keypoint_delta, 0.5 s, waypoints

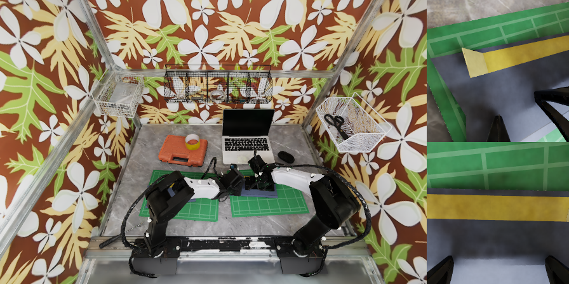R 231 859 391, 0 98 20, 100 1 -4, 94. L 124 858 388, 44 81 39, 89 -33 -32, 0. Camera 878, 0 78 63, 100 -1 0

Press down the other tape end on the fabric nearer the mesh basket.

R506512493509505493509497490 L496491550513487506514489506
